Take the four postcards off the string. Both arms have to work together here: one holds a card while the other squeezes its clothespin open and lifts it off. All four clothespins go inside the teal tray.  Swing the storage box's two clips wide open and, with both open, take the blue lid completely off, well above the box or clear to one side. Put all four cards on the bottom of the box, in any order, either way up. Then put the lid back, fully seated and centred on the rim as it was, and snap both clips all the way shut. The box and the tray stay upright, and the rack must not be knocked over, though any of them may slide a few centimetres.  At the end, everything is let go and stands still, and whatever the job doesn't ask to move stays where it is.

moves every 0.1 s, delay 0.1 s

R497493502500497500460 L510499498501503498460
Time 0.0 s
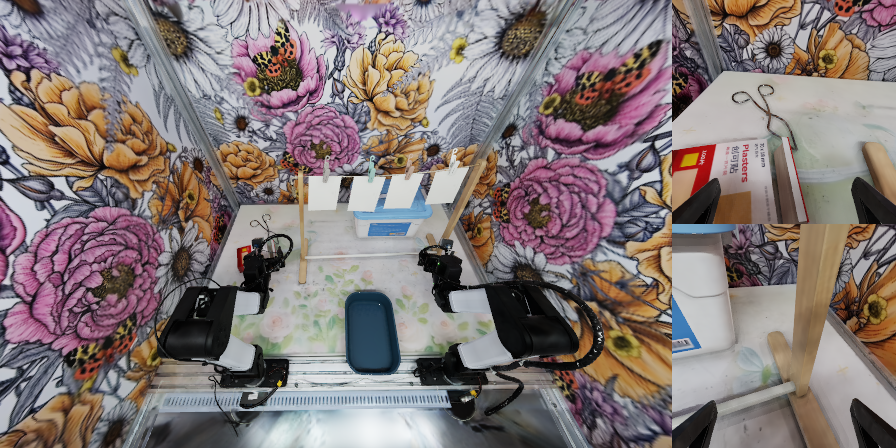C549 R607677365529533590596492472096 L435676365486528595599499515095

R494485504500494500460 L521497495502506495460
R489473506500490500478 L534495491504510492470
R486461509502487499500 L542491488506513490490
R488465508502489499500 L535486491507512490494
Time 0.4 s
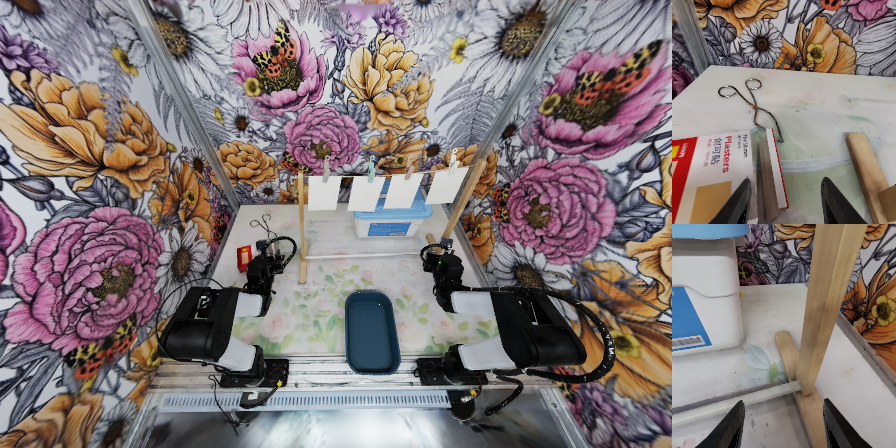C549 R605674365524534591597492477055 L441678363493530595599495509049

R487469506500488499500 L536481491508512489500
R485472504497486499500 L539479491509513488500
R485469504498486499500 L541481489509513488500
R484462504499485499500 L543481489508514487500
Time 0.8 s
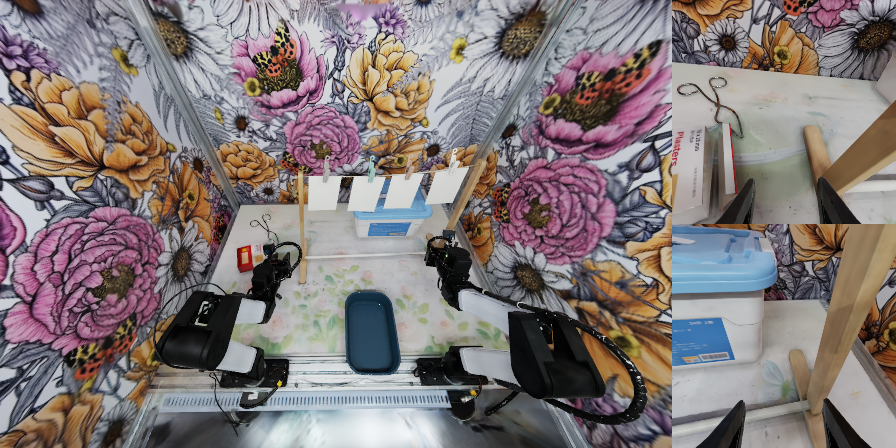C549 R601664367514533593599493488055 L453676360508527596599486496046

R482463502499484498500 L542479489508514486500
R483467501498485498500 L540478491508514487500
R482465500498484498500 L541477492507515486500
R482463499498484499500 L543477494507515486500
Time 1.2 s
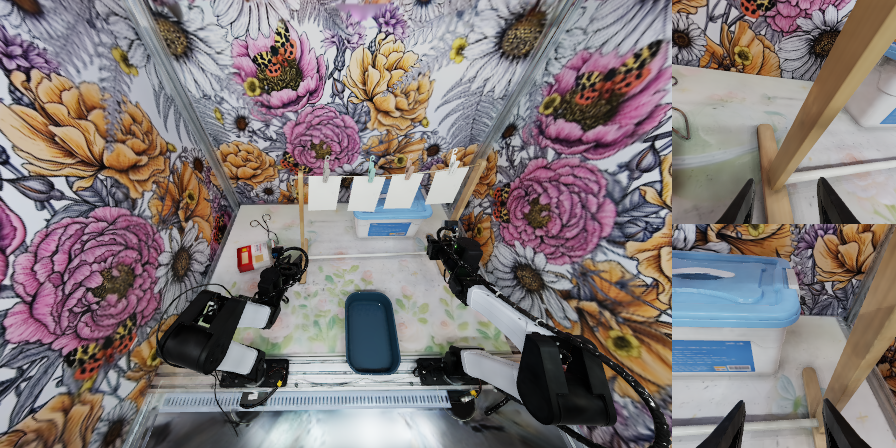C549 R597653368501533595600493502055 L466673356524521595595476481046

R483464499499485499500 L541480495506514487500
R482461497499484499500 L542479500506515487500
R481461496499483499500 L543475505506515486500
R483462496499484499500 L541472507507514486500
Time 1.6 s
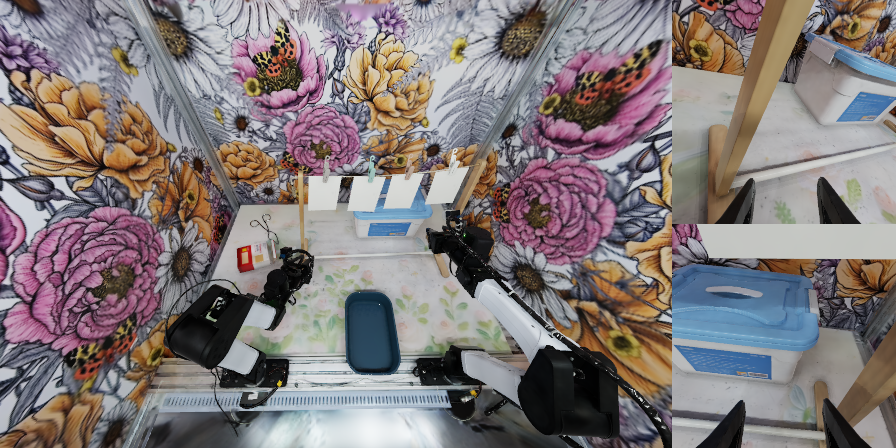C549 R592642369488534593599493515055 L479671354540516590588466467046

R482460495500484499500 L543471509507515486500
R481460493500483499500 L543472510506516486500
R481461493500484499500 L542473511506516487500
R481461493500483499500 L543473511506516486500
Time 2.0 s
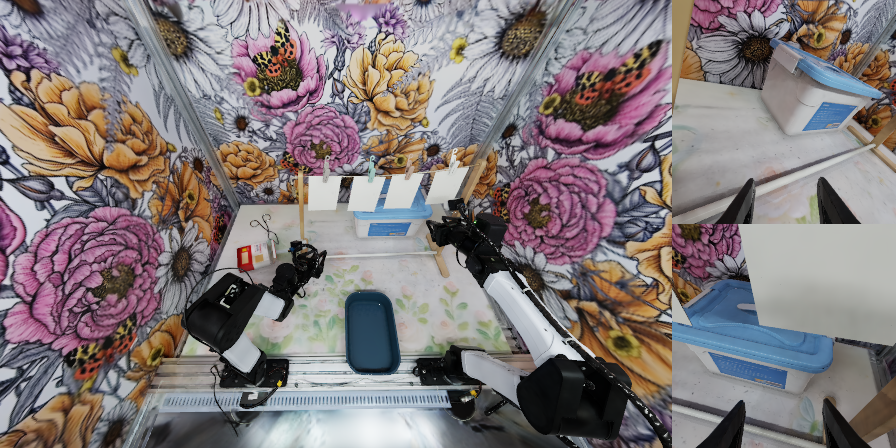C549 R588630369475534591595493529055 L492666358554508584578458454046

R481463493499483499500 L544474511506517486500
R482467494498484499500 L543475511506516487500
R482469494497483500500 L543474511506516487500
R481469493497483500500 L543473510506517486500
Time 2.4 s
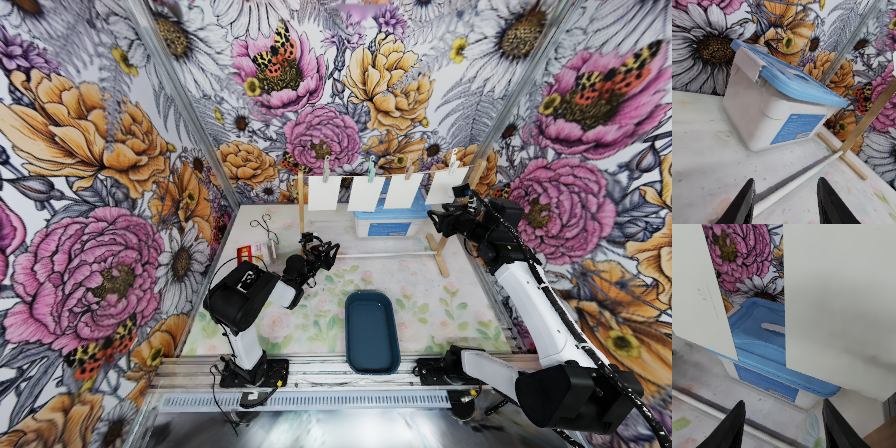C549 R583617368462533587590492543055 L504662363566499575565451442046

R482470493498484500500 L540475509506516487500
R481469492498483500500 L540476509505517487500
R481468491498483500500 L541476509505517487500
R482471492498484500500 L539477508505517488500
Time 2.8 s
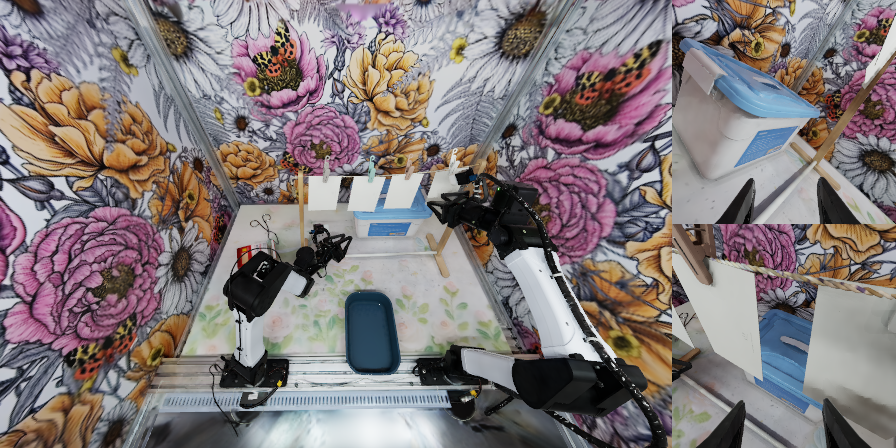C549 R578606368450533580583492555055 L517656368575488565550447432046

R482471491499484501500 L539478507505517488500
R481472491499483501500 L540478507505518488500
R482473492499484501500 L537479506505516488500
R482473494499484501500 L538479504506517489500
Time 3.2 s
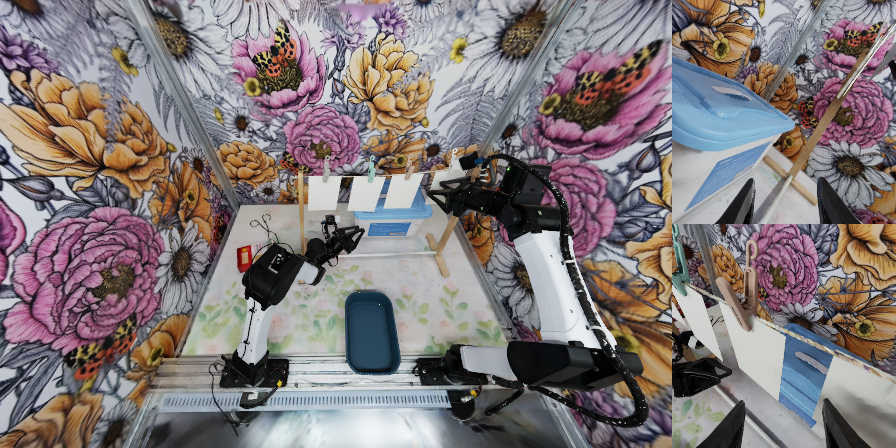C549 R574595368439531573575492566055 L529650372582476551532445423046

R481474495499483502500 L538478503506517489500
R481477496499484502500 L537479503506516490500
R481481497499484502500 L537479500507515490500
R481483498499485503500 L538479496508515490500
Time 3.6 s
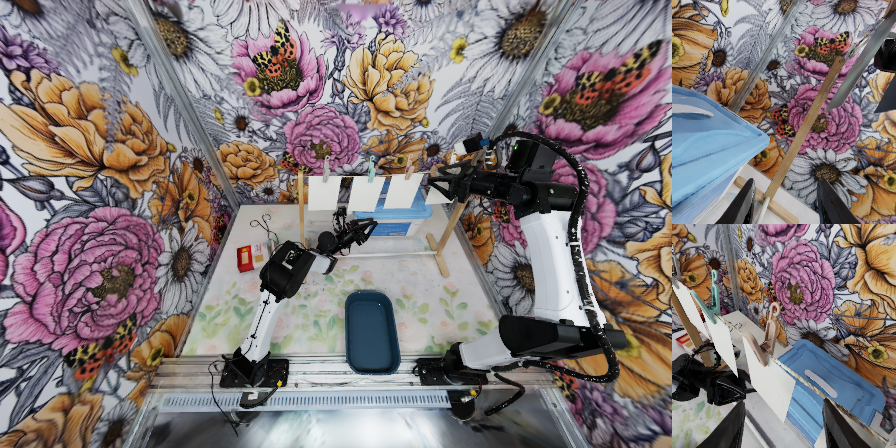C549 R570585369430529565565491575055 L541644375586463536514448416046

R481484499500486503500 L536481495509514491500
R481490499499488502500 L534482494511512491500
R482495498499490502500 L530484494511510491500
R484498498499492502500 L526486495511509492500
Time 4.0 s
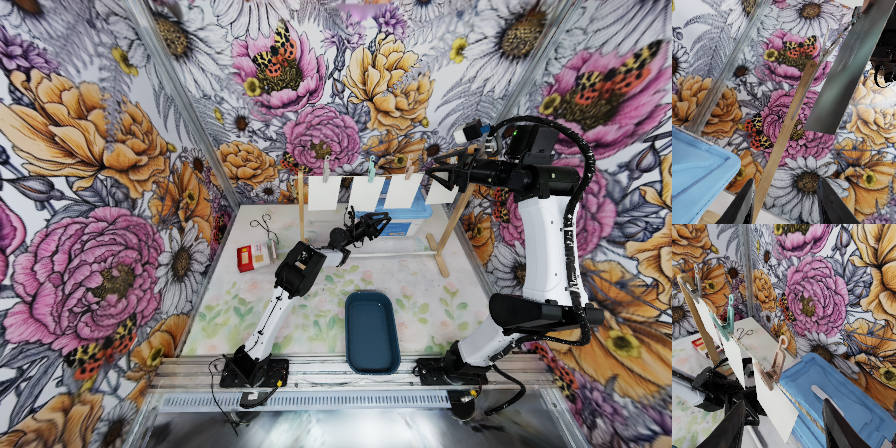C549 R566579371423527558558491581055 L553637375585451520497458409046

R488500497499494501500 L517493495507506495500
R490500499499495501500 L512494498507505494500
R491500500499496501500 L509494500508503493500
R490502501499496501500 L510493501509503491500
